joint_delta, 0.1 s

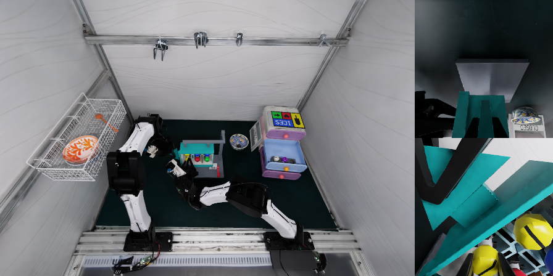R joints 69 138 85 48 68 -41, 339 152 127, 100 2 -4, 5 -69 72, 24. L joints -2 111 97 -76 25 -91, 368 227 144, -1 -42 -91, 100 0 -1, 10. Camera -125 64 865, 64 -2 -76, -1 -100 1

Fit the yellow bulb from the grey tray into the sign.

R494514519509503498489 L500500500493499496490
